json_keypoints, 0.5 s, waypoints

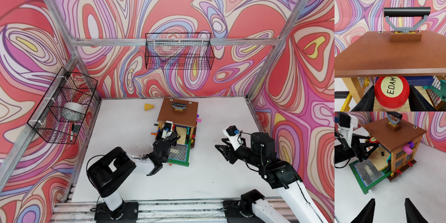R 218 -177 259, 66 55 -51, 63 -78 -2, 43. L 362 43 176, 97 -23 -9, -23 -97 -1, 45. Camera -119 63 905, 63 -1 -77, -2 -100 -1
{"right": {"points": [138.0, -242.3, 319.9, 197.7, -152.0, 259.2, 237.4, -201.0, 258.1]}, "left": {"points": [245.6, 69.9, 187.2, 354.5, 10.9, 176.3, 369.4, 74.2, 176.7]}}

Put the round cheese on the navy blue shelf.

{"right": {"points": [138.0, -242.3, 319.9, 197.8, -152.0, 259.3, 237.4, -200.9, 258.2]}, "left": {"points": [259.2, 67.4, 185.8, 373.2, 30.0, 175.4, 377.8, 49.5, 175.3]}}
